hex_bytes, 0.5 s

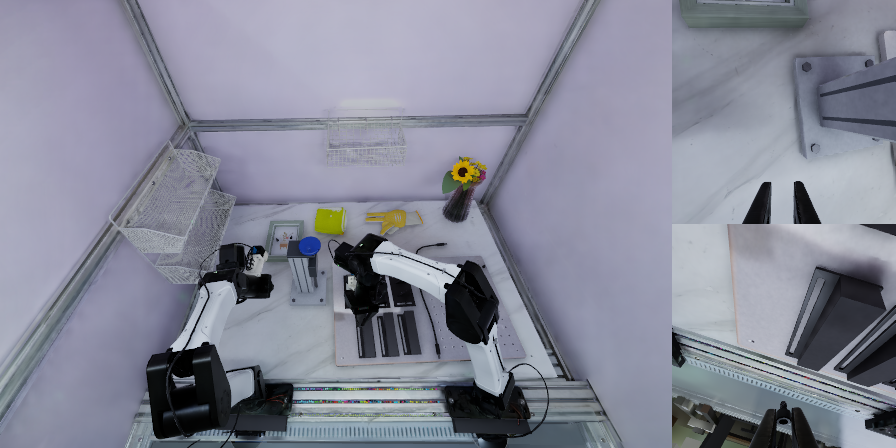R 51 764 291, -12 89 -43, 94 24 23, 8. L -229 766 402, 25 87 42, 97 -22 -13, 15. Camera 879, -2 76 65, 100 3 0

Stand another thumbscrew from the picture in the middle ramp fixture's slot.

7DC7EC84F72F80B602FFFA3D7889648D875F6BCD72
